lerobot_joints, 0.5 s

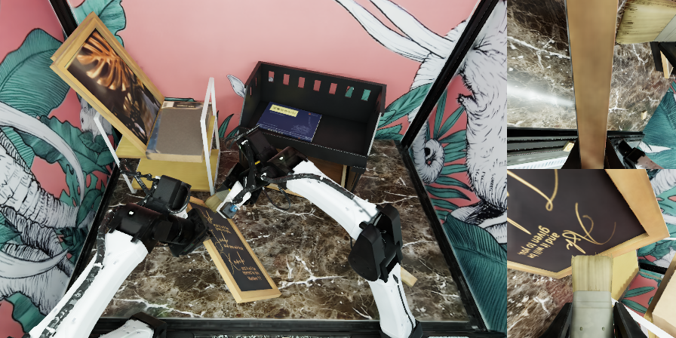R joints 44 125 122 -52 -24 -104, 346 130 199, 9 67 -74, 37 67 65, 37. L joints -21 63 63 -64 17 -57, 214 171 199, 28 -42 -86, 46 -72 51, 14. Camera -120 52 880, 63 0 -77, 1 -100 0
{"right_j1.pos": 43.7, "right_j2.pos": 124.5, "right_j3.pos": 122.1, "right_j4.pos": -51.9, "right_j5.pos": -24.3, "right_j6.pos": -104.2, "right_grip.pos": 40, "left_j1.pos": -20.8, "left_j2.pos": 62.9, "left_j3.pos": 62.5, "left_j4.pos": -64.0, "left_j5.pos": 17.0, "left_j6.pos": -57.3, "left_grip.pos": 15}

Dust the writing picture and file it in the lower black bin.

{"right_j1.pos": 43.6, "right_j2.pos": 124.4, "right_j3.pos": 121.5, "right_j4.pos": -51.8, "right_j5.pos": -24.2, "right_j6.pos": -104.2, "right_grip.pos": 0, "left_j1.pos": -20.9, "left_j2.pos": 62.9, "left_j3.pos": 62.6, "left_j4.pos": -65.0, "left_j5.pos": 17.1, "left_j6.pos": -56.4, "left_grip.pos": 0}
